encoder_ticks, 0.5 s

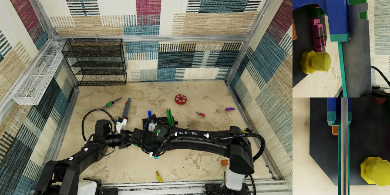R joints 72 105 88 -63 29 65, 201 27 140, 49 -2 -87, 5 -100 5, 5. L joints -11 70 21 13 62 -48, 229 110 131, 21 -94 -28, -8 -31 95, 33. Camera -147 70 872, 65 -2 -76, -4 -100 -1
2867,3244,3044,1334,2376,2785,5,1928,2844,2286,2196,2753,1497,33

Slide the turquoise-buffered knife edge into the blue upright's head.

2874,3237,3037,1337,2373,2798,0,1928,2844,2286,2196,2753,1497,34
